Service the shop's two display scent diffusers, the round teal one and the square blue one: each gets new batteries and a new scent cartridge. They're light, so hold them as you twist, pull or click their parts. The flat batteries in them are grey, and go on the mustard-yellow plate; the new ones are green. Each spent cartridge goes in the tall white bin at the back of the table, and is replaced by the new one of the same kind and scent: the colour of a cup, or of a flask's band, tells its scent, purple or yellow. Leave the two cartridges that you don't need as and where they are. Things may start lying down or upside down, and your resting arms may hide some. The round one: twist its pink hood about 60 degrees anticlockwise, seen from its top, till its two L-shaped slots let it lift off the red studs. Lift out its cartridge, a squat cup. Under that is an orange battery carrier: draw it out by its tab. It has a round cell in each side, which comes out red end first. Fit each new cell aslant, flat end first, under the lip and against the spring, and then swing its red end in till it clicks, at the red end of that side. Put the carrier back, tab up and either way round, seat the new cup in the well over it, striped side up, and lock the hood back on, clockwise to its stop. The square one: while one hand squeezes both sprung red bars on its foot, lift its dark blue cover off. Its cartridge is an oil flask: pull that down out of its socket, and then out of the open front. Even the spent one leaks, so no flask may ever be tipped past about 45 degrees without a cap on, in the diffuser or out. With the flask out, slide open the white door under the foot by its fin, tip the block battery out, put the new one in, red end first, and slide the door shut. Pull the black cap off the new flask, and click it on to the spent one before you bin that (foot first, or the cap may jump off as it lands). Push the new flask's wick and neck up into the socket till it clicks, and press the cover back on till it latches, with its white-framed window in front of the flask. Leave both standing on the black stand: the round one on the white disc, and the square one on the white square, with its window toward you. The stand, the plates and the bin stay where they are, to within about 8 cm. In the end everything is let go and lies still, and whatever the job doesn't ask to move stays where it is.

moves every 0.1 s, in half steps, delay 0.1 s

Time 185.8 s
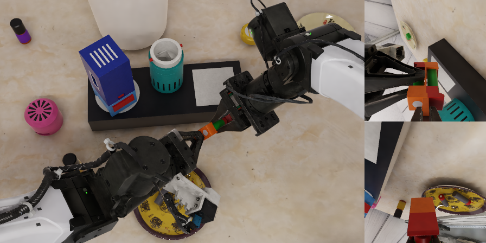C566 R515658322442581488553527419020 L508654315562545565445584495005

R506504500 L499494504
R508506501 L499494504
R508506501 L499494504
R518490502 L498494506
R528474503 L498494506
R537460508 L499494504
R541444511 L497498503
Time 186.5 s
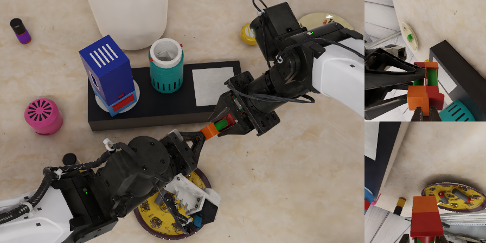C566 R516657321441580487553526419026 L508653315563543565447584495005

R530448510505500497500 L496504501
R518462502505498497500 L494508500
R511474497 L496508499
R509478499 L494508500
R506476502507500498500 L496508501
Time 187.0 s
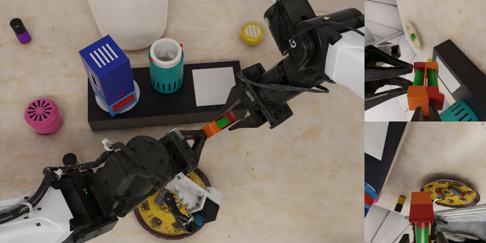C566 R520654322442580486554525419026 L509652315563542565448585496005

R504476506507502498500 L496506501
R504478506506502500500 L496504499
R504484506
R503496503
hold
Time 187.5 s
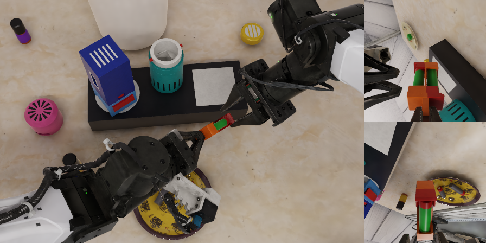C566 R520650323442581489554527420026 L508653315562544565446584495005

hold
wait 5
R496500507515494501505 L476498484
R493500515528486503505 L452498465
R494500513528488503500 L454502468
R491500514535484503506 L447510462
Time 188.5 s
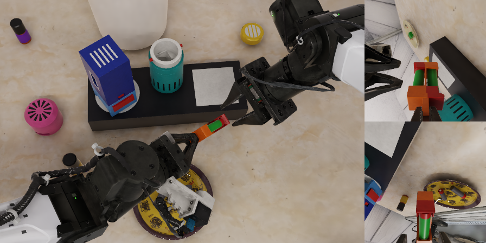C566 R521650324442581492555532423031 L504651312563542566447585496005

R489500515540480505506 L445520457
R487500521549476505509 L452528461496502507496
R484498522553474505506 L472524476496502505496
R481496525555472505508 L492522491496500505496
R479494527557472506506 L496526492496500507496
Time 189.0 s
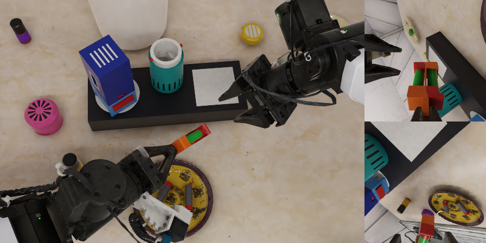C566 R521650327440580505561549437043 L496650307563541566449586496005

R478494529559472507508 L496526492496502507496
R478492529559472507506 L496524492496502507496
R475488530561470507508 L496522492496502505496
R475486532563470508506 L498520493
R475486530563470508509 L501514496
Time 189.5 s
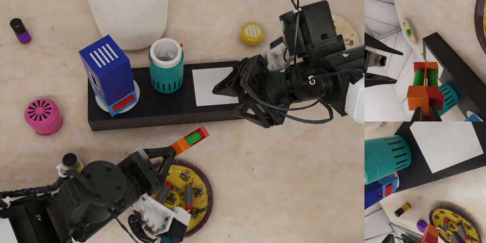C566 R519650331436575519566566464056 L495652307562542566447585495005

R474484529563470508506 L503506499
R474480529565470509508
R474476529564470510505 L502494501
R474474529564470510508 L502494501
R472470529565468513506 L502494501
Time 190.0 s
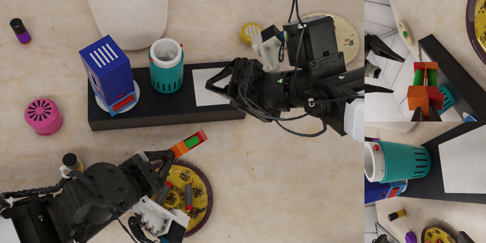C566 R517651336431566531568573495069 L495654306562544565446584495005

R472470529566468511509 L502494501
R474472527566468511506 L502494501
R478476529564470510508 L502494501
R479482527562470510506 L502494501
R479488525562470510509 L502496501
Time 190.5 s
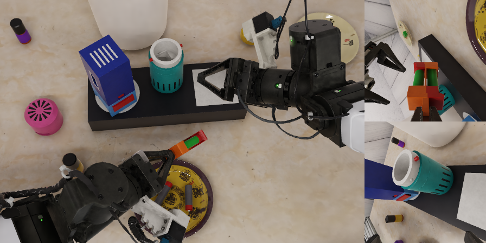C566 R514647340423551538562572531083 L495654306562544565446584495005

R478488522562470510506 L502496501
R479486520564470510505 L502496501
R479482520564470510500 L502496501
R479484518564470510500 L502496501
R480484517564470510500 L502496501
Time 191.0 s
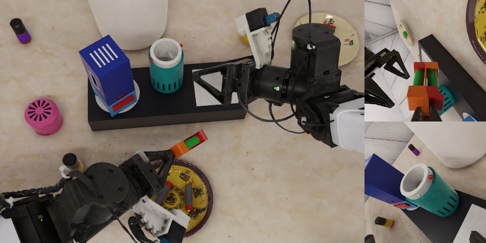C566 R511648346415535540553560560092 L495654306562544565446584495005

R481490513564470510500
R482492511565470509500
R482494509566470509500
R482496509566470509500
R484502511568470510500
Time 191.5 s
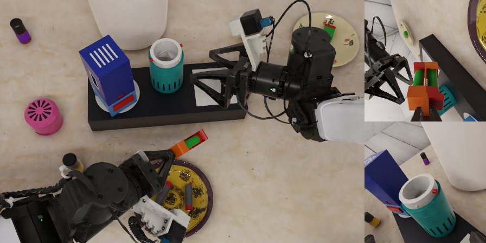C566 R509650349408521535540541582092 L495653306562544565446584495005

R482508515570470510500
R486516510562474510500
R489518503550478508500
R491512495542484507500
R492506493536486506500
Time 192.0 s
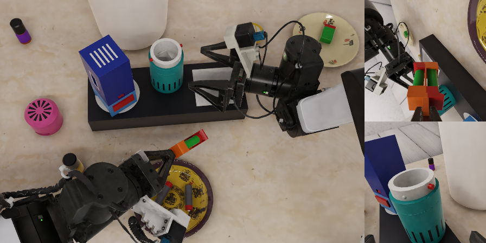C566 R507657353404509526527518594092 L495653306562544565446584495005

R494508494530490506500
R496510494524490504500
R497514495520492504500
R497516497516492503500
R497518495516494503500
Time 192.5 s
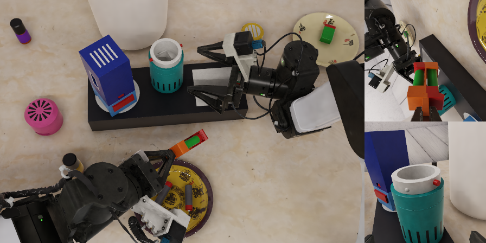C566 R506659353403504522522508597092 L495653306562544565446584495005

R497516495514494502500
R498510493512496502500
R498506493510496501500
R500502494508498501500
R500504494506498500500
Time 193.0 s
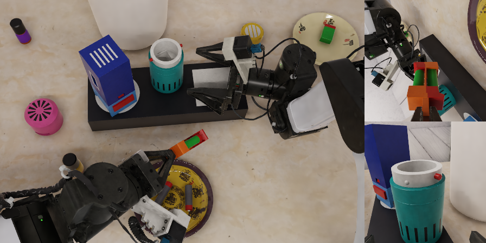C566 R506661354402502521521503598092 L495653306562544565446584495005

R500504494506498502500
R500504494
R500506494
R499506496
R499504496
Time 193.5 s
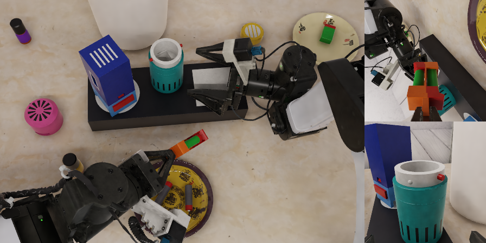C566 R506662353402501520520500598092 L495653306562543565446584495005

R499502497
R501504498
R501504498
R501506498
hold
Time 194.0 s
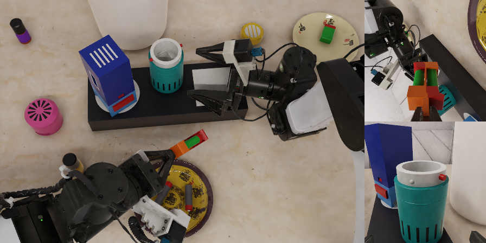C566 R506661353402500520520500598092 L495653306562543565446584495005

R501504498
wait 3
R480502502
R460504508498498499500
R461502508
R452500512
R454496512
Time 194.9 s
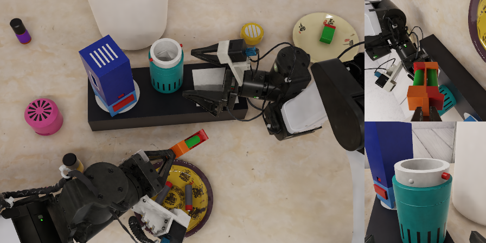C566 R503663353402501518518501598092 L495653306562543565447584495005

R455498515
R466498514
R470498513
R472498514
R470496513
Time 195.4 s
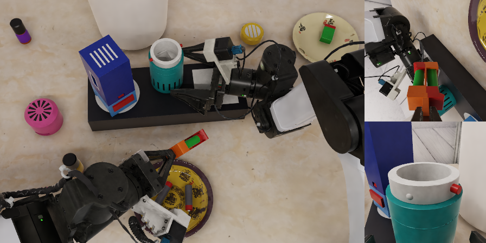C566 R497663354402501518518501598092 L495653306562543565447584495005

R467496510
R470496509
R469496511
R473496510
R480496510
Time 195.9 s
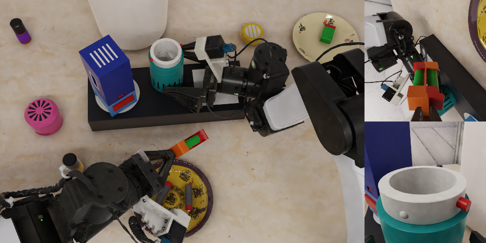C566 R493663355402501518518501598092 L495653306562543565447584495005

R485496508
R487496506
R487496506
R487496506
R490496505
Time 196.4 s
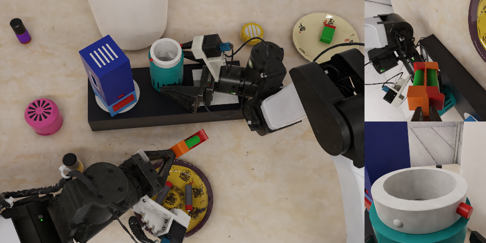C566 R492663356402501519519502598092 L495653306562543565447584495005

R493498502
hold
hold
hold
hold
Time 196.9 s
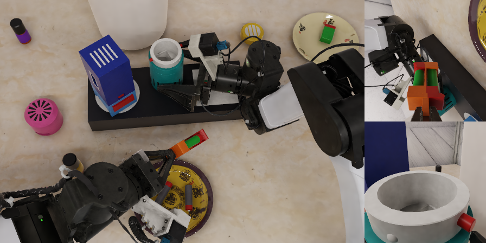C566 R491662356402501519519502598092 L495653306562543565447584495005

R500500500502498501460
R500500500502498501460
R500500500502498501460
R501498498502500501460
R501498498502500501460
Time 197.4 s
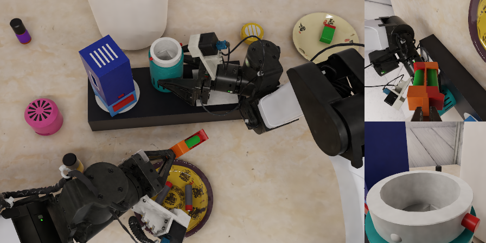C566 R491663356402501519519501598066 L495653306562543565447584495005

R501500498500500500460
R501500498
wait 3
R501470498 L493488502491496497496
R503440499 L487476506479494493496
R503420499 L485470508473494491496
R503418499 L479468508463492490496
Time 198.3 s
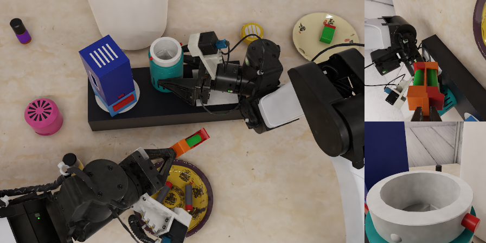C566 R491662356402503519519504598066 L496649307563544564449586491005

R503420499508500502490 L471480505454490491496
R509442484515512494490 L466484501447490493496
R517456468521522488490 L465484499444490492496
R521456456529532482490 L466486495442492491496
R518446459538536481490 L467486491440492491496
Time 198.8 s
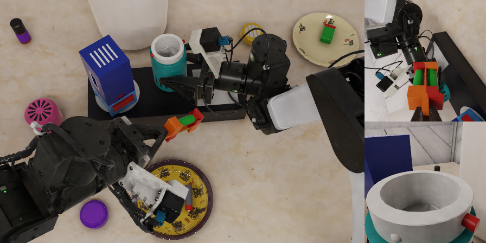C566 R493657352403507524524502597066 L492638311563550559461587469005

R519444466540540480490 L468486489440494491496
R526448473540542480490 L468484487441494489496
R530454474540544480490 L470482488441494489496
R532456475540544480490 L471486486439494488496
R532456475540544480490 L473488487436494490496
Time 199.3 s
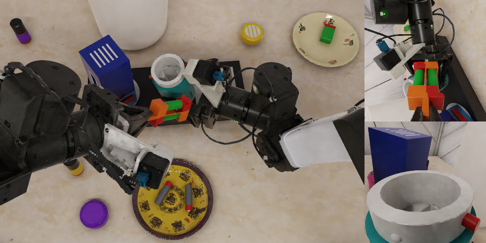C566 R496654342412516545542481589066 L487627313566558548474578443005

R532450475540544480490 L473492487434494489496
R533448475540546480490 L475490486434494489496
R531448468540542480490 L475478492439492486496
R520454477534528486490 L484482497458494488496
R516458476532524485490 L486476504466492487496
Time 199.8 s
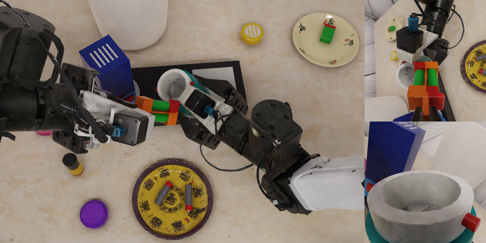C566 R501651335430519569558459571066 L482621313568567530483554418005

R519460481529524488490 L489480496466496489496
R526454483528528490490 L490484491462498488496
R524452491524524497490 L496492488468500489496
R524448497525522500490 L495510482472502495496
R523450499523522501490 L497520482477504499496
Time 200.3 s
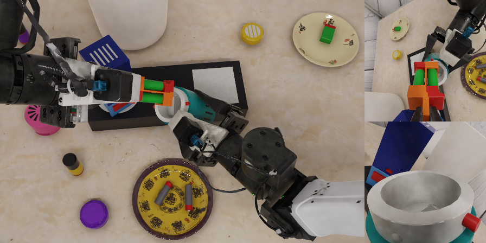C566 R502652329439520577557445560066 L480614315571565527492546411005

R521448494522520503490 L498520487483504501496
R518440491523518506490 L497516489485502499496
R518438491525518506490 L497514491487502500496
R517440493523518507490 L498512493489502501496
R515442499520514509490 L499510496492502499496
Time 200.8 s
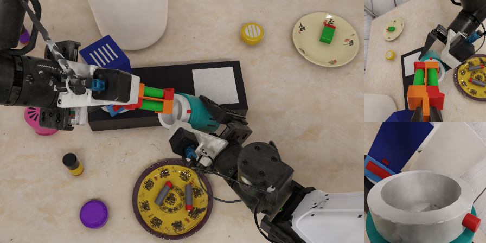C566 R504652326447520582557437552066 L480615314572566522492540409005

R513442504517512512490 L499506497
R511444506516508516490
R507446504514506515490
R506446502514504515490
R504454501512502514490
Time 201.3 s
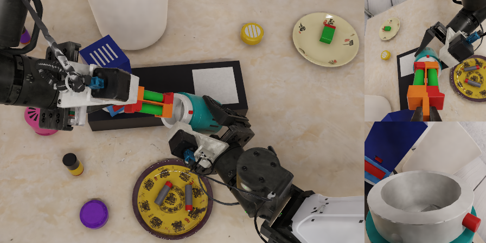C566 R505650326451517586559434547066 L480616313572566520491537408005

R502466501509500511490
R500486500504500506490
hold
hold
R500506500
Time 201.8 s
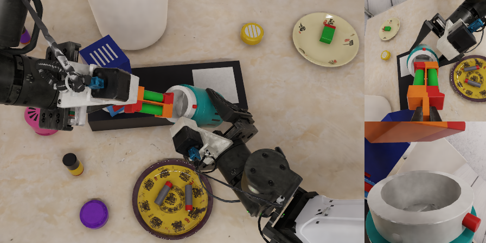C566 R506644327451509587563436543066 L480616313572566520491537408005

R500506500
R498504499
R498504499
R500504500
R500504500
R500504500
R500504500
R500504500
R498504499
hold
L505502504504502501496
L508506507508504502496
L511510510508504501496
L513514513510504501496
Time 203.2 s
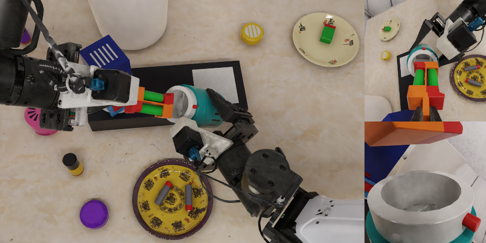C566 R506644326451509587563436543066 L480617313572566520491538408005

L512516514510504501496
L514514515510506501496
L515510513509504503496
L511508510506504502496
L510508508
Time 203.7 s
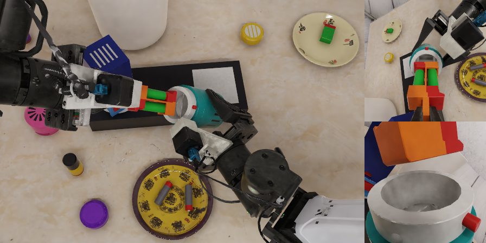C566 R506645326451510587563436543066 L481618315573565522489543410005

L508510507
L508512507
L507512504
L507510504
L504506501
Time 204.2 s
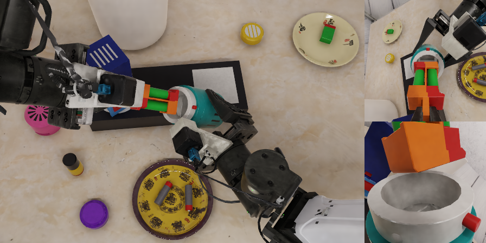C566 R506645326451510587563435543066 L482619316573565521488543411005

hold
hold
hold
hold
hold
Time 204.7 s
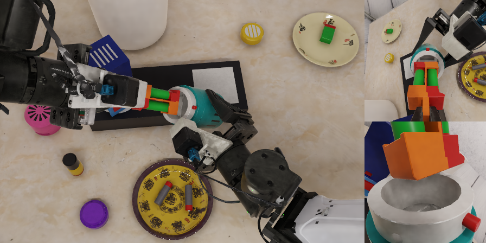C566 R506645326451510587563435543066 L482620316573565521487543411005

L501502496501498503496
L502502492
L506506496
L504506499
L507506504
L509506505
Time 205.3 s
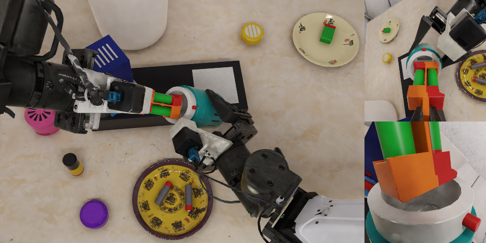C566 R506645326451510587563435543066 L483622315571567521486544411005

L507502504
L503500505
L498502506
L492506506
L487508508
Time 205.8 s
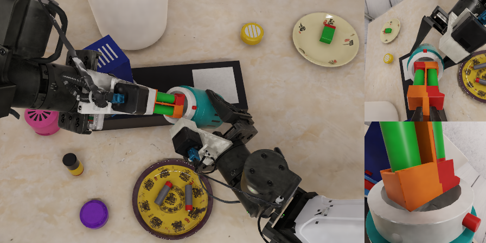C566 R506645326451510587563435543066 L484622316572566522486545412005

R500496500 L485510508
R500494500 L492506504499494504496
R500494500 L502500501499492510496
R500494500 L509498499501488515496
R500494500 L511494499500486519496
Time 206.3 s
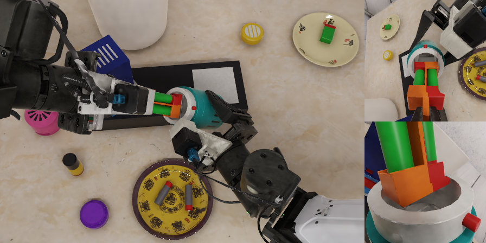C566 R506646326451511586562435544066 L483624317570567523486545412005

R500494500 L508494501500484519496
R500494500 L505494504499484516496
R502496501 L501494503498486512496
L501494503498486512496
L504494501498486512496
